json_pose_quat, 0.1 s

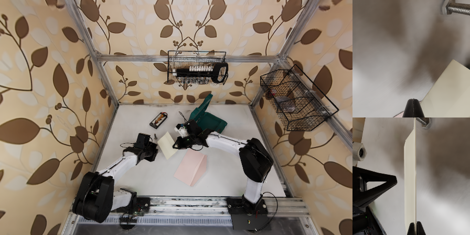R 290 77 112, 4 73 -69, 38 -65 -66, 3. L 282 184 73, 45 -38 -81, 78 -28 56, 0. Camera -125 61 893, 63 1 -77, 1 -100 0
{"right": {"position": [0.290, 0.077, 0.112], "rotation": [0.385, -0.902, -0.171, -0.096], "gripper": 0.003}, "left": {"position": [0.282, 0.184, 0.073], "rotation": [0.298, 0.795, 0.520, 0.087], "gripper": 0.000}}

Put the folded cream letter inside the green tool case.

{"right": {"position": [0.293, 0.079, 0.116], "rotation": [0.387, -0.900, -0.174, -0.103], "gripper": 0.000}}
